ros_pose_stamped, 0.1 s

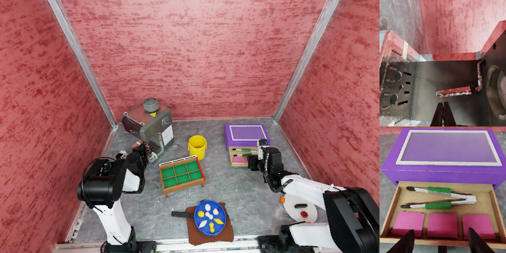R 360 -278 94, 81 -3 -59, -1 -100 4, 59. L 446 306 118, 99 8 -14, 15 -8 99, 0. Camera -99 62 803, 70 -1 -71, -4 -100 -2
right_pose: {position: {x: 0.3602, y: -0.2780, z: 0.0941}, orientation: {x: 0.890, y: 0.003, z: 0.455, w: 0.019}}
right_gripper: {position: 0.0586}
left_pose: {position: {x: 0.4458, y: 0.3060, z: 0.1184}, orientation: {x: 0.535, y: 0.533, z: 0.501, w: 0.423}}
left_gripper: {position: 0.0000}

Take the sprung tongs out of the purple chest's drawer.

right_pose: {position: {x: 0.3630, y: -0.2823, z: 0.0870}, orientation: {x: 0.883, y: 0.011, z: 0.468, w: 0.018}}
right_gripper: {position: 0.0597}
left_pose: {position: {x: 0.4459, y: 0.3060, z: 0.1181}, orientation: {x: 0.535, y: 0.533, z: 0.501, w: 0.423}}
